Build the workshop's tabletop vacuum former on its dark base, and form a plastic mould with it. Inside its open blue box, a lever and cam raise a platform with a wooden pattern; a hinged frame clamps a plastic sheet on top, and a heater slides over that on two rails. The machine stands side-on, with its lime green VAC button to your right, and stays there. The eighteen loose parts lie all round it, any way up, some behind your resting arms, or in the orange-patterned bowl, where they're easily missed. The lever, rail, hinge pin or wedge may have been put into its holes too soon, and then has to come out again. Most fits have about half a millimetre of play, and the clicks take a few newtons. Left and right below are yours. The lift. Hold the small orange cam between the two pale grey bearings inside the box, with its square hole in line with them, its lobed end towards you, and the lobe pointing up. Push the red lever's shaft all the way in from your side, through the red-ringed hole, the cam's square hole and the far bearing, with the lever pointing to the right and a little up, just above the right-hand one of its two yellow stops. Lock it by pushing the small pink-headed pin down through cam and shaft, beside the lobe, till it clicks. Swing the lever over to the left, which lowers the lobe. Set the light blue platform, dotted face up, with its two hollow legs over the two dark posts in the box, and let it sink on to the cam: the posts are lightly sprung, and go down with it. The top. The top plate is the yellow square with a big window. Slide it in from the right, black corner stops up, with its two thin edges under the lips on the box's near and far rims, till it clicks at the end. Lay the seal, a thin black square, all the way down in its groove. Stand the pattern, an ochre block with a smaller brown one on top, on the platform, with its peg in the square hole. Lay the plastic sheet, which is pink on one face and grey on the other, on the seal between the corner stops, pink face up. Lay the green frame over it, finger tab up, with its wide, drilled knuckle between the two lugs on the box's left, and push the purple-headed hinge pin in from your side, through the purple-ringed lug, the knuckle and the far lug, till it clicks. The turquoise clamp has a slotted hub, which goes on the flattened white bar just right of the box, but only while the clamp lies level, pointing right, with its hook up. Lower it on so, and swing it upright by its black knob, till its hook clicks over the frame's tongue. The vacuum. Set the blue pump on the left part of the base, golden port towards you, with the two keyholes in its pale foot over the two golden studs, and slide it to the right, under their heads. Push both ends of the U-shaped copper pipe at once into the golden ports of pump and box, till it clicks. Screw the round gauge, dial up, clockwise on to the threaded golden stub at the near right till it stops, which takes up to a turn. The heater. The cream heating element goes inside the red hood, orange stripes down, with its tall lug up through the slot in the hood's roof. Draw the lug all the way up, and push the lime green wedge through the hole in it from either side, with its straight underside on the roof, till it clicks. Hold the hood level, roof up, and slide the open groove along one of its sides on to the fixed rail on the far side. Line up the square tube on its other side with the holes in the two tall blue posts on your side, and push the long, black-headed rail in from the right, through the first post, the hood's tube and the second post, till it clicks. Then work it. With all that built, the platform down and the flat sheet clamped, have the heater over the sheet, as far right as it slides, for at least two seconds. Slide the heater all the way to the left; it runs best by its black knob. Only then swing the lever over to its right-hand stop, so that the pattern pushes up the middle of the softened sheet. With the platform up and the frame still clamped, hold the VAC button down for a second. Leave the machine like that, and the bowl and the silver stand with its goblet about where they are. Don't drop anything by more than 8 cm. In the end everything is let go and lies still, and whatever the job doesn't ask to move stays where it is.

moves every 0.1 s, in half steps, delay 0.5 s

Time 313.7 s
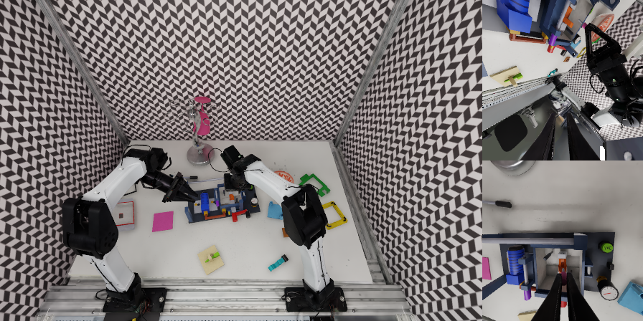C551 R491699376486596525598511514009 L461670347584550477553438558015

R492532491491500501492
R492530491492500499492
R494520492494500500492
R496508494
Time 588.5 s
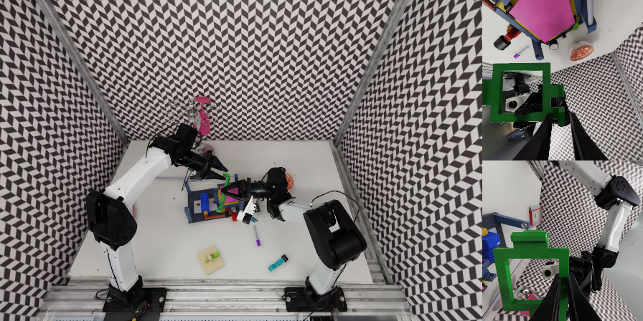C551 R482667349400493500507404473012 L487661366583554492527473592026

L499502502500500500495
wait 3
L500500500500500500493
L500500500500500500493
hold
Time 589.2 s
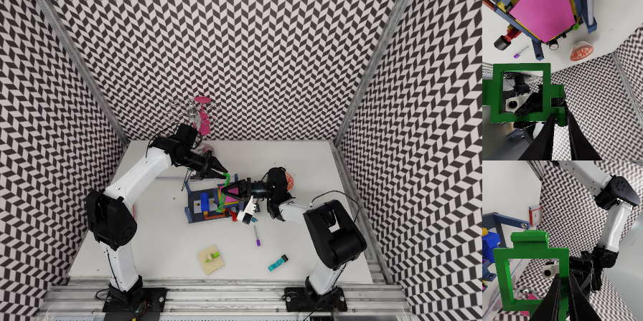C551 R482667349400493500507404473012 L487661366583555491527473593018

hold
hold
hold
hold
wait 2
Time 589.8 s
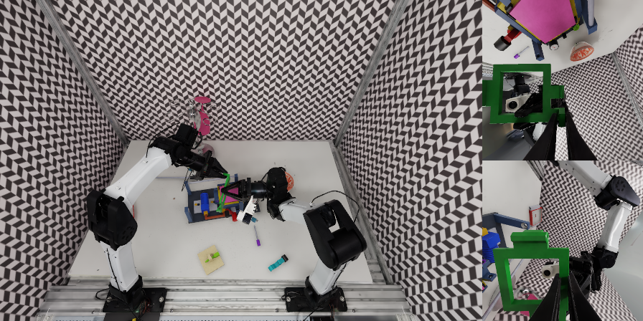C551 R482667349400493500507404473012 L487662366583555491527473593012

hold
hold
L500500500500500500489
L500500500500500500489
L500500500500500500493
L500500500500500500493
L500500500500500500493
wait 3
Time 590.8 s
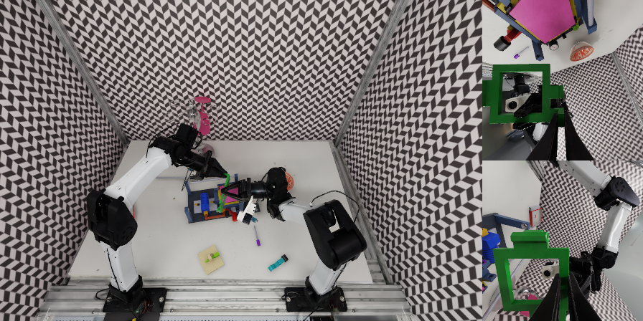C551 R482667349400493500507404473012 L487662366583555491527473593008

hold
R500500500500500500514
R500500500500500500513
R500500500500500500511
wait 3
R525500502
R544500502
R554500502501502498500
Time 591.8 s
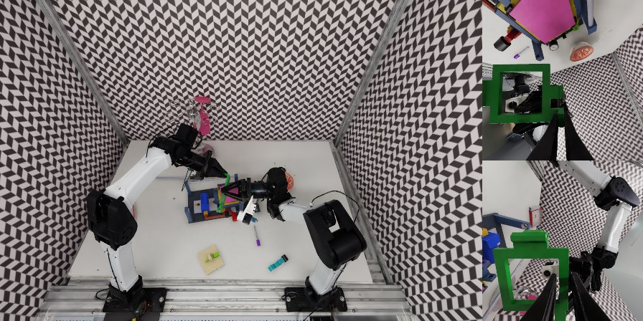C551 R482667348400493500507404474023 L487662366583555492527473593008

R545492498
R538490494
R532492492
R534498495
R531496496
R525494494
R523494493
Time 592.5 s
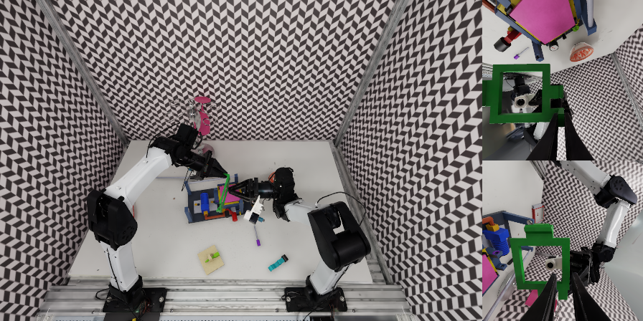C551 R489667350400494502506404473023 L487662366583555492527473593008

R525494496
R525494496
R520492496
R513492494
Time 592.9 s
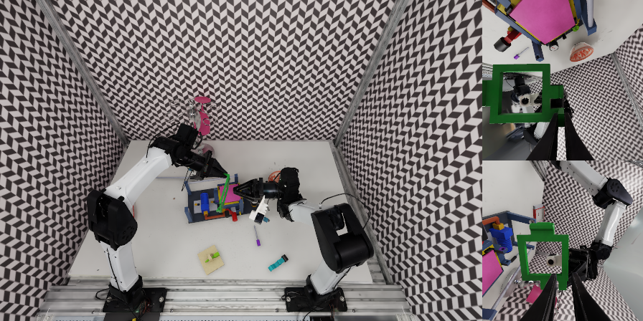C551 R493667350400494502506404474023 L487662366583555492527473593008

R508490494
R506490496
R508490496
R508490496
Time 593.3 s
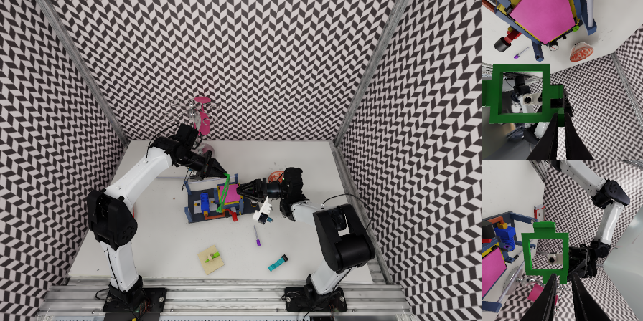C551 R496668350400494501505404474023 L487662366583555492527473593008

R505492498
R503496499
hold
hold
hold
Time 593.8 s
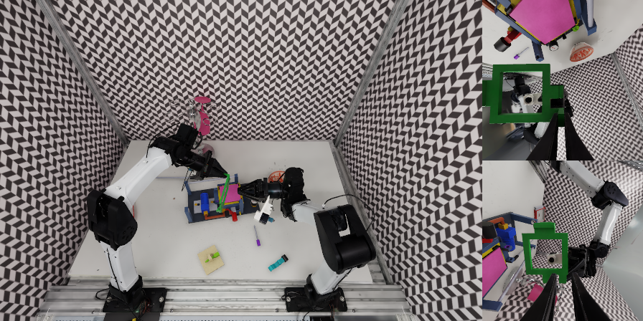C551 R496667349400494501506404474023 L487662366583555492527473593008

R501504511482504498500
R502506520467508497500
R503510528453512495500
R504510533447512495500
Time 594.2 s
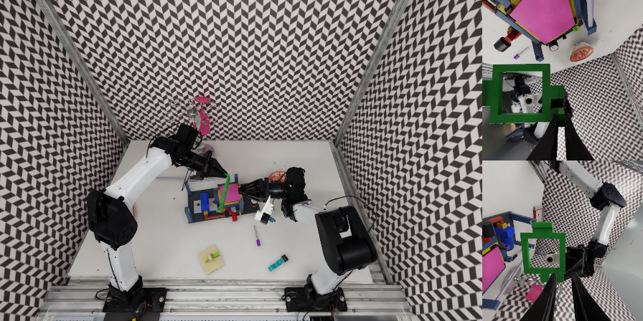C551 R497666349400494500506404473023 L487662366583555492527473593008

R502508537445514494500
R502506537445516494500
R503510535442516495500
R504510533441516494500
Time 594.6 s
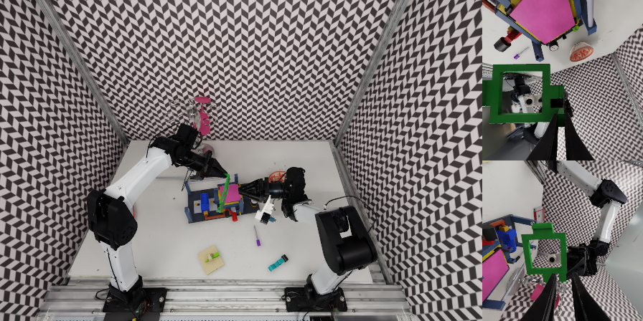C551 R497667349400494502505402481023 L487662366583555492527473593008

R502510530441516494505
R501510528443518493505
R499512523443518493500
R494512517443518493500
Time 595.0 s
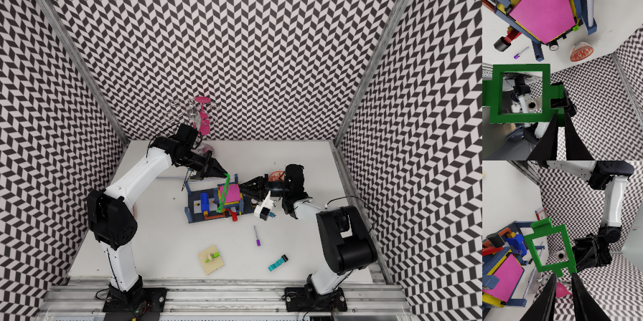C551 R498669352400498508502400506023 L487662366583555492527473593008

R491512514443518493500
R490512509443520493500
R486512504444522491500
R482510498444522491500
